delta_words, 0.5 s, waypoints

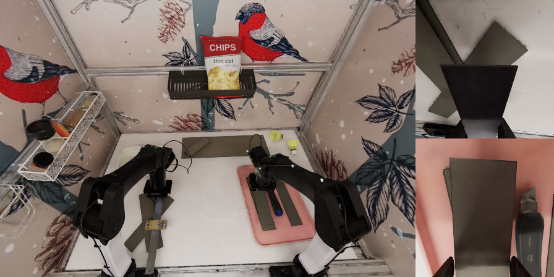R 228 752 390, 6 99 16, 100 -7 0, 50. L -207 725 318, -8 96 -27, 99 10 3, 27. Camera 811, -1 73 68, 100 1 0

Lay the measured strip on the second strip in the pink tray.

R right 116 up 9 away 16 tipaway 4 ccw 7 tipleft 4 close 11 L right 69 down 5 near 1 tipaway 0 close 14
